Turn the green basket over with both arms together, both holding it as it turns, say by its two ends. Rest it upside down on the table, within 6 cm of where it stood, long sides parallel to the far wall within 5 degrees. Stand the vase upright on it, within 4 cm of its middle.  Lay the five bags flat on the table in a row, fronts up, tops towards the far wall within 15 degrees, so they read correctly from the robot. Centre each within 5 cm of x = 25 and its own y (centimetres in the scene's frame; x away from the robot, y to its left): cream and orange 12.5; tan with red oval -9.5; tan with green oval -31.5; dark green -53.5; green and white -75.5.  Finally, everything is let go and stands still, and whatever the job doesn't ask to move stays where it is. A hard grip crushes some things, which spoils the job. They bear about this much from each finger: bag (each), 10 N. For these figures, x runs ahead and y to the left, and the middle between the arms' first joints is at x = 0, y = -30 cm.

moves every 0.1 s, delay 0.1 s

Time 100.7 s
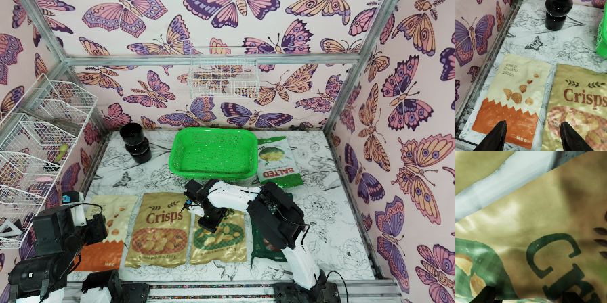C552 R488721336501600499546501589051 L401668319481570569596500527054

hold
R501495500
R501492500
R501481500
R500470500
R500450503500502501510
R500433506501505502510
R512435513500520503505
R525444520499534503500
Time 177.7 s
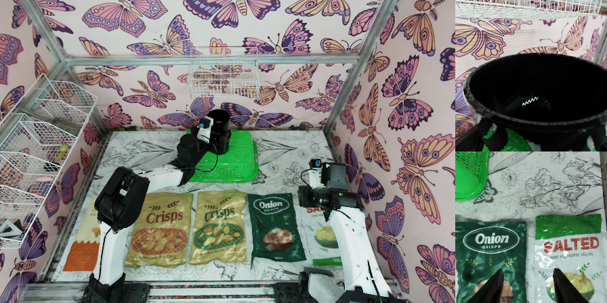C552 R571682348499584555600500502055 L491670415550504587587500450093

L482482462
L482477461503501497500
L483464460507501495500
L483450459510501492500
L489443468513502490500
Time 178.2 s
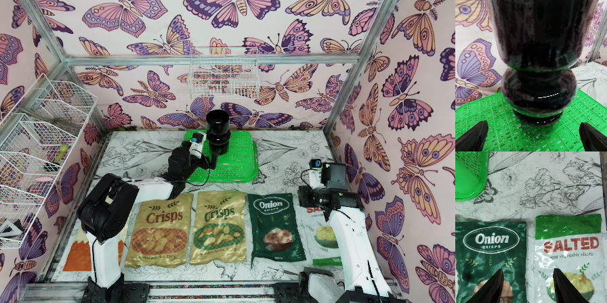C552 R571682348499584555600500502055 L482680401548517586587502451094

L492441471514502489500
L493445474514502489500
L493450473513502490500
L495449476513502490500
L497447480514503490500
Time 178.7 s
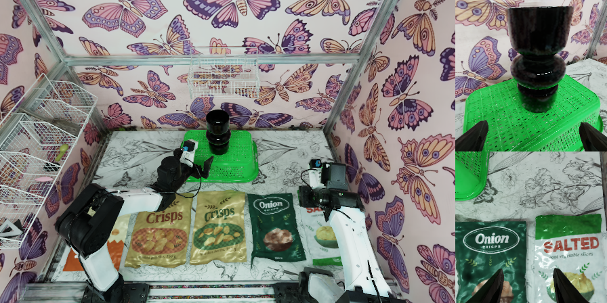C552 R571682348499584555600500502055 L476678391547517587588502452094

L499448483513503490500
L501450487513503490500
L501452488513503490500
L501453487512503490500
L500454486512502490500
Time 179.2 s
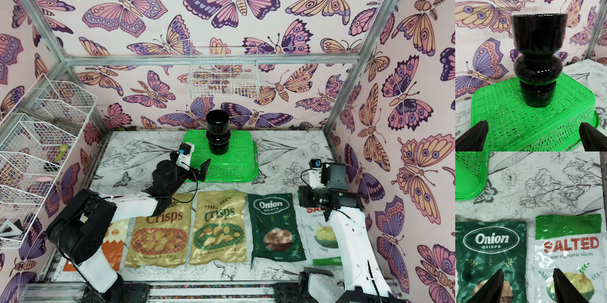C552 R571682348499584555600500502055 L474677388547517587588502452094

L500451486513502490500
L501452487513503490500
L503453490513503490500
L505453492512503490500
L505453493512503490500
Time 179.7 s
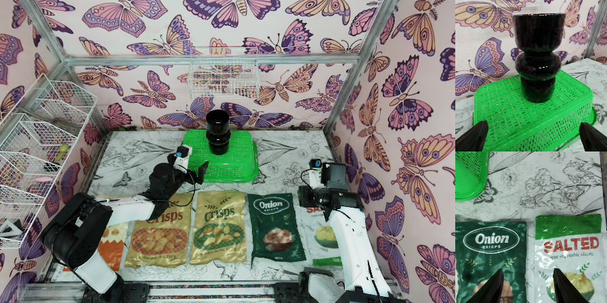C552 R571682348499584555600500502055 L473677385547516587588502452094

L505453493512503490500
L505454493512503490500
L505458494511502491500
L505470495508502493500
L504484497505502495500
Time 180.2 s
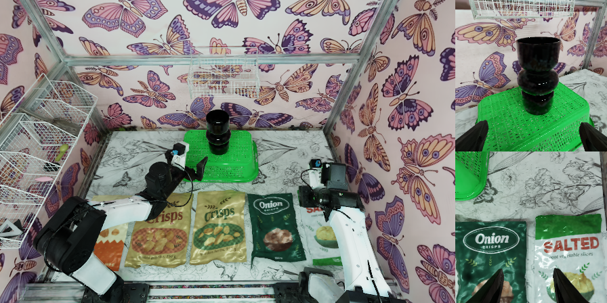C552 R571682348499584555600500502055 L472668384547507588588502452094

L503495499502502497500
L503500499
L502503499
L501505500
L501505500
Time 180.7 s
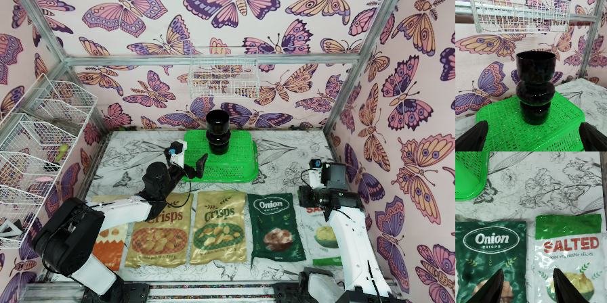C552 R571682348499584555600500502055 L473664384549501587587500451094

L501505500
L501505501
L500505501
L500505501
L500504501
L500504501
L500504501
L499504501
L499503501
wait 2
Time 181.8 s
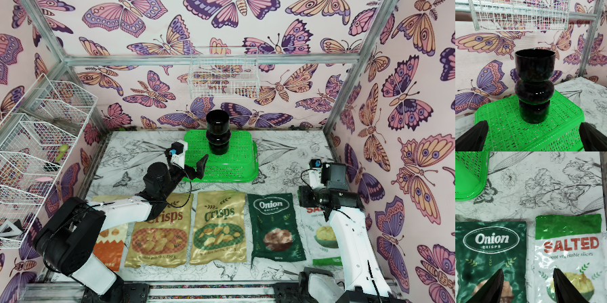C552 R571682348499584555600500502055 L473665384549502587587500451094

hold
hold
hold
hold
hold
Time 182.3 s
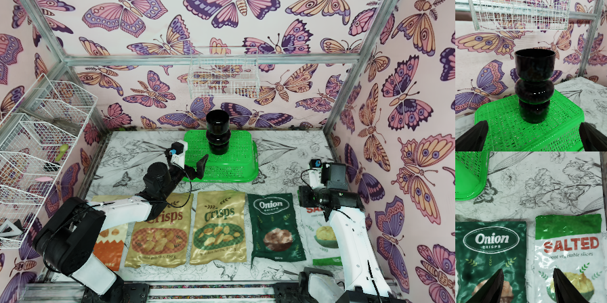C552 R571682348499584555600500502055 L473665384549502587587500451094

hold
hold
hold
hold
hold
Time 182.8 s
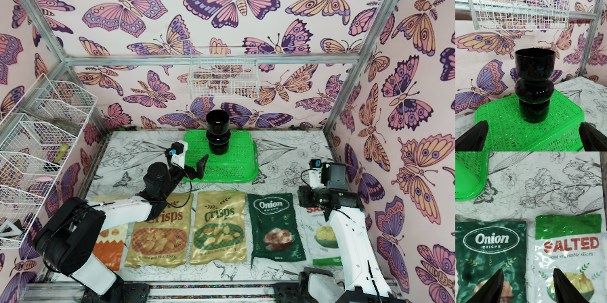C552 R571682348499584555600500502055 L473665384549502587587500451094

done
